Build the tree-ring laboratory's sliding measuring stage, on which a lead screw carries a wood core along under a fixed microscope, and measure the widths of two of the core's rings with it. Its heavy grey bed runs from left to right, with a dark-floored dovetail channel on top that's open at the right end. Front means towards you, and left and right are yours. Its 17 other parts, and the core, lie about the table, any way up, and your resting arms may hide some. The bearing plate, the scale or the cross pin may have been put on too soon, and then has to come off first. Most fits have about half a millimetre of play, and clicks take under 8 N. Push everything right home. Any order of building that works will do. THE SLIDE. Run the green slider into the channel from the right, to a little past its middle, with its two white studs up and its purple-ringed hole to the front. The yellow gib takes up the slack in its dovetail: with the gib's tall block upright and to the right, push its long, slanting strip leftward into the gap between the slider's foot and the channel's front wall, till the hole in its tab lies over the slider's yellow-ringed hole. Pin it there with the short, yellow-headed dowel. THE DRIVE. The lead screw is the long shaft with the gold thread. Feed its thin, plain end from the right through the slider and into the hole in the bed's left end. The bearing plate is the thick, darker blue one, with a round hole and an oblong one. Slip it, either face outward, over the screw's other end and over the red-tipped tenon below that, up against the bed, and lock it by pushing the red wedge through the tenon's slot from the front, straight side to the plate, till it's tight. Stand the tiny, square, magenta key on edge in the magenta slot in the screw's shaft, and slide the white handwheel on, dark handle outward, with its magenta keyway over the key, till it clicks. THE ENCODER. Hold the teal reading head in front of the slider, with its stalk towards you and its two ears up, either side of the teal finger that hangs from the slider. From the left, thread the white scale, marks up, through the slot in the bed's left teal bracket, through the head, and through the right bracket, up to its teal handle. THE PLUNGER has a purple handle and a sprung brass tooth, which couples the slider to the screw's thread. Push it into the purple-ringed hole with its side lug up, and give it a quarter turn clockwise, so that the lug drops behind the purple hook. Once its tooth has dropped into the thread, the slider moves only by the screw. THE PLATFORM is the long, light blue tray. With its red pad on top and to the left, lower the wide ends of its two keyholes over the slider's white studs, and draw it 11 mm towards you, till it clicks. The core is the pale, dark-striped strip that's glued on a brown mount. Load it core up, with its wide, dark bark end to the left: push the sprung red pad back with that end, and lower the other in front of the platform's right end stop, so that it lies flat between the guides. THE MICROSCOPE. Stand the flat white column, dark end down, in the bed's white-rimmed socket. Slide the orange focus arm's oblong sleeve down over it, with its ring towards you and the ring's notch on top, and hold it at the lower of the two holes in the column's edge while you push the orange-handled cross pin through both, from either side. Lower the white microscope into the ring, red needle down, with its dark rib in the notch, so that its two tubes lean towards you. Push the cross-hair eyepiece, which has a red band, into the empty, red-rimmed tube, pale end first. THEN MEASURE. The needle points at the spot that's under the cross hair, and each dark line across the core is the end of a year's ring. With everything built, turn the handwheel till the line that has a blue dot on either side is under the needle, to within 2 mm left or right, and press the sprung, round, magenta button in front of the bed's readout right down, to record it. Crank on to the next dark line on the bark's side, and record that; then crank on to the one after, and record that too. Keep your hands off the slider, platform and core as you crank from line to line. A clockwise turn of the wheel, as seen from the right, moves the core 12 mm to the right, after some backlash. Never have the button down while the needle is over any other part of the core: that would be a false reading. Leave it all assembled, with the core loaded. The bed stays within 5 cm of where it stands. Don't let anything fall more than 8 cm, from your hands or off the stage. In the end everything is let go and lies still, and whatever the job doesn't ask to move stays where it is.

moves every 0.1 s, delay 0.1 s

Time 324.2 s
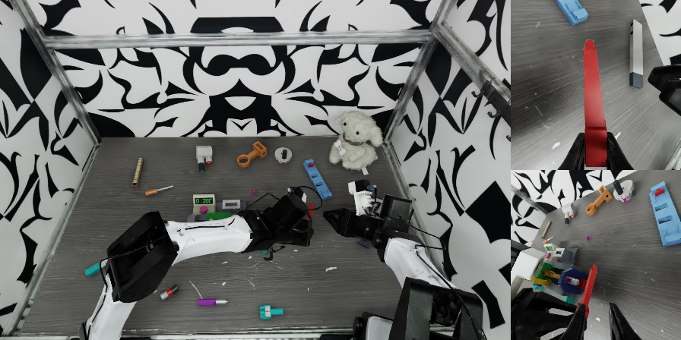C550 R550681362437548562574560530021 L538694354561570537579450463016

R508494484509488484500 L504519495485488522490
R510488482511486482500 L497525491485486525490
R510485481512485481500 L484529483485486527490
R507485477511484481500 L462538472486486528490
R504487475510484483500 L454541470488487526490
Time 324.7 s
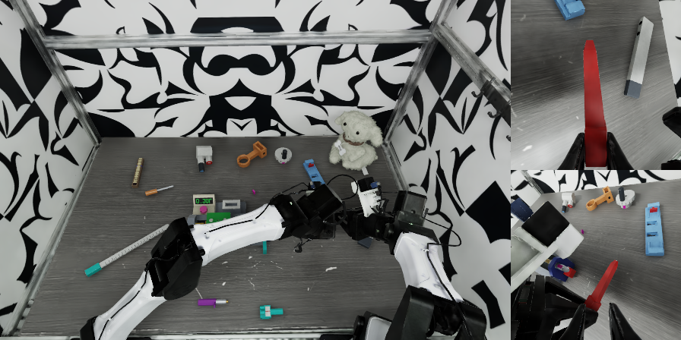C550 R556678359441553561580538546021 L550691355548581534587457477016

R501492477507487487500 L456537475491489521490
R500491475507486488500 L456531477494490518490
R500488473507485487500 L459519479497491515490
R499488478506488490500 L469505485499492510490
R496485476508486490500 L473495486501493508490
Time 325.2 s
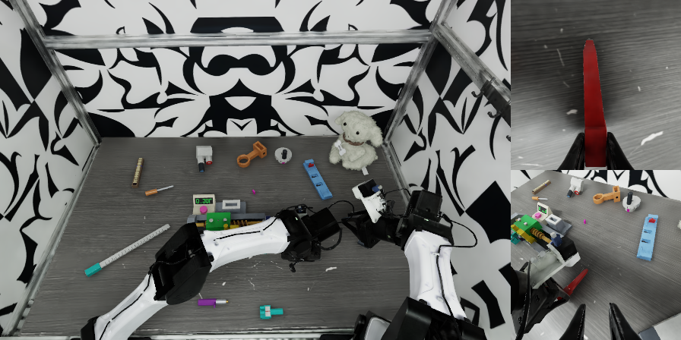C550 R560673353443558558578515561021 L536708345522594526598480491016

R495485471508485489500 L474491487502493507490
R495488476506488492500 L469494485501493508490
R493492482503491496500 L468497485501493509490
R491498487500494501500 L469498487501493508490
R492500490499497503500 L472497489502494508490
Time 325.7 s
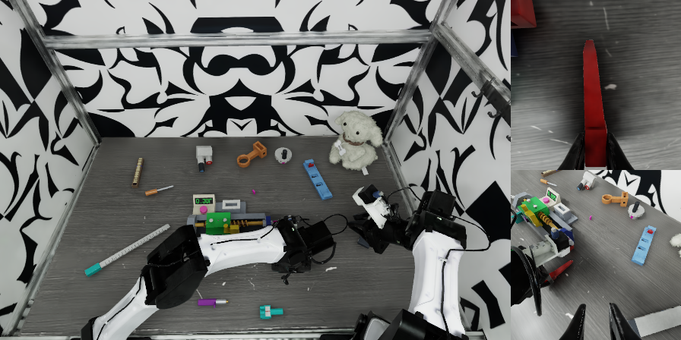C550 R561668348444560557569496572021 L526712337510596525599490497016

R493499492499498503500 L478493492502495506490
R493499494499499503500 L480492495503495505490
R494499495499499503500 L480493496502496506490
R496499496 L479494496502496506490
R497500497 L482494497502497506490
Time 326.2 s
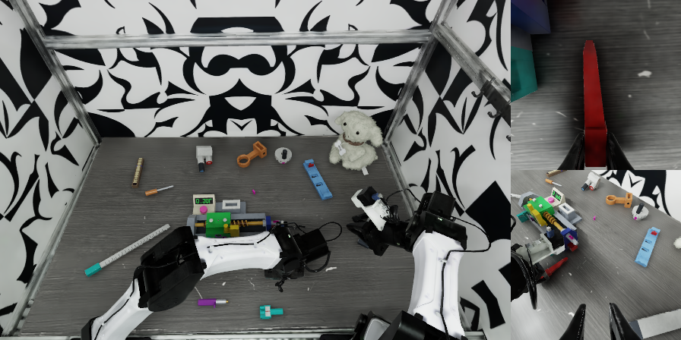C550 R560667346442560556568497574021 L521714335505596526600494501016

R498501498 L483494500501497506490
L485494504501498505490
L484494507501498505490
L484494508501498505490
R500502500 L484494508501498505490
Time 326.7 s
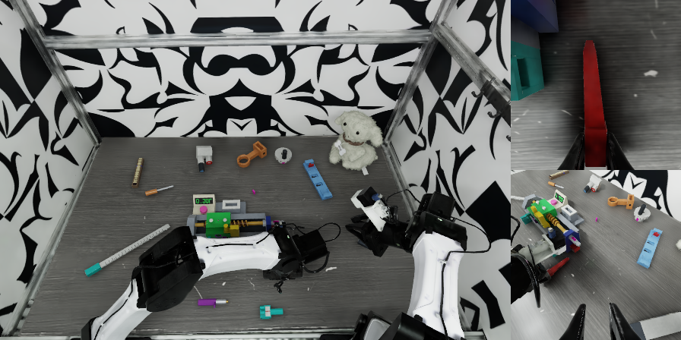C550 R560667346441559555567498574021 L520714334504596526600495502016

R500502500 L485494507501498505490
R500502500 L486494505501498505490
L487494503501499505490
L487494502501499505490
L487494502501499505490
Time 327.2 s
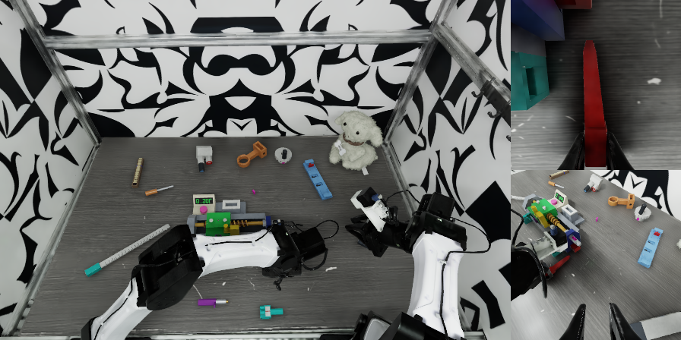C550 R560667346441559555567498574021 L519714336504596526600495503016

L489494503501499504490
L492494503501499503490
L496494502
L499494501
L502495500
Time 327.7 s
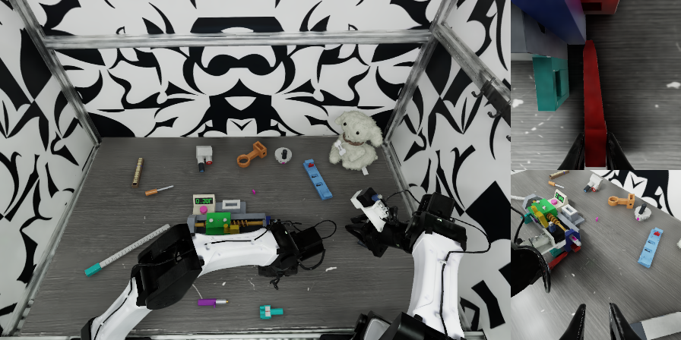C550 R560667346441559555567498574021 L515713336498596527600501504016

L503497500
L503499500
L503500500
L503500500
L503500500
L503500500
L502500500
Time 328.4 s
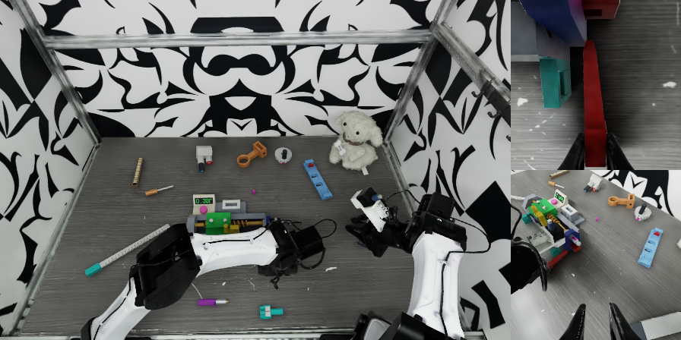C550 R560667346441559555567498574021 L515712337499596527600500504016

L502501500
L501502499
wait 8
L499501502
L499501505498500500490
L499501506
L499501508497500500490
L497502508495500501490
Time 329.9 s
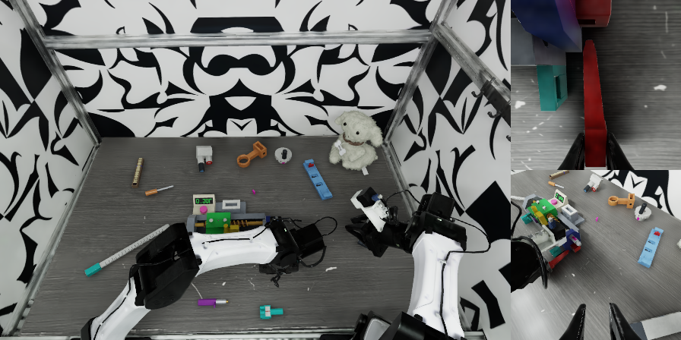C550 R560667346441559555567498574021 L516711338501596528600498504016

L496504505495500501490
L495508502495501502490
L494512498496501503490
L495511497496501503490
L495511497496501503490
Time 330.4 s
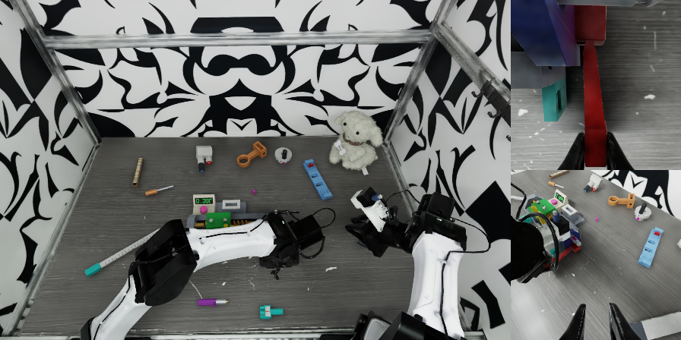C550 R560667346441559555567498574021 L517709341503596527600496505016

L495511497496501504490
L495511498497500503490
L496509498498500503490
L498504499
hold
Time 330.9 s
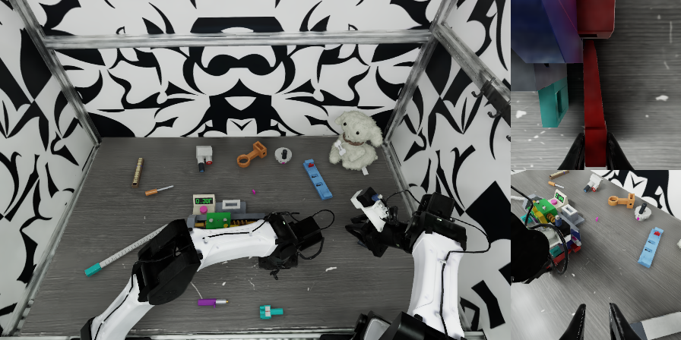C550 R560667346441559555567498574021 L516712340500597524600499504016

hold
hold
hold
L501499501
L501498501
L501498501
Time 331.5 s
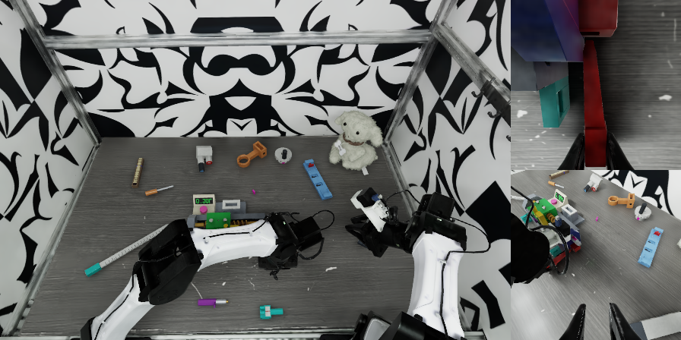C550 R560667346441559555567498574021 L515712340500597523600499504016

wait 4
L499500501
L499500502
L499500503
L499500503
L499501503
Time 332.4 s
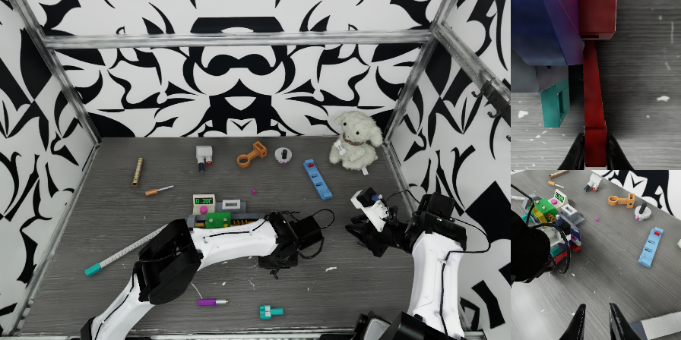C550 R560667346441559555567498574021 L515711340500597523600499504016

L499501503
L500500504
L500500505
L500500507
L500500509
